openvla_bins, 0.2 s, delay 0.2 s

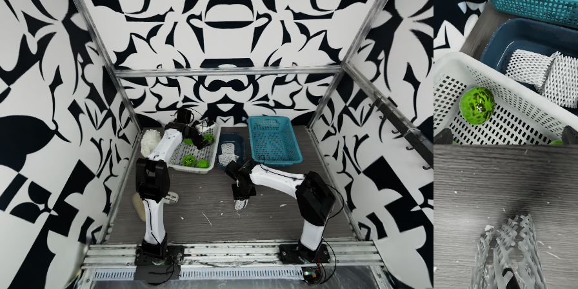R 121 257 888, 0 64 77, 99 -9 8, 0. L -55 -41 968, 60 11 79, 42 80 -43, 90. Camera 907, 0 -63 -78

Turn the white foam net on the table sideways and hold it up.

128 129 128 128 128 127 0 121 117 145 128 117 130 254
